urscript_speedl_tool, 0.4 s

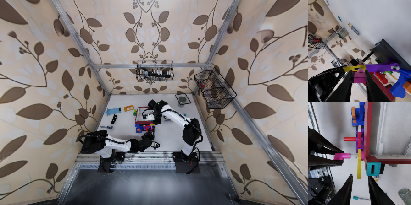R 0 730 379, -15 99 1, 5 0 100, 34. L -35 774 319, 41 35 84, -68 74 2, 28. Camera 896, -2 77 64, 100 2 0

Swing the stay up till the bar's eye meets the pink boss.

speedl(in_tool([-0.004, 0.001, 0.001, -0.01, -0.01, 0.00]), a=5) # right
rq_move(163) # right
speedl(in_tool([-0.011, -0.005, 0.013, -0.01, -0.02, 0.00]), a=5) # left
rq_move(255) # left
